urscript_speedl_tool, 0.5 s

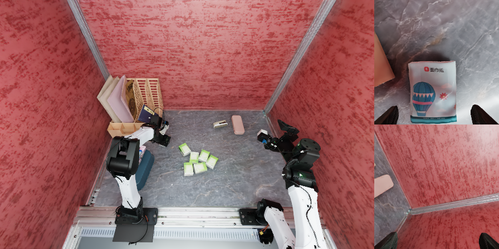R 393 539 418, -6 11 99, 29 -95 12, 82. L -157 832 543, 15 93 34, 92 0 -39, 74. Camera 879, 0 77 63, 100 0 0

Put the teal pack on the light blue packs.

speedl(in_tool([0.000, 0.000, 0.000, 0.00, 0.00, 0.00]), a=5) # right
rq_move(22) # right
speedl(in_tool([0.001, 0.000, 0.048, 0.00, 0.01, 0.00]), a=5) # left
rq_move(48) # left
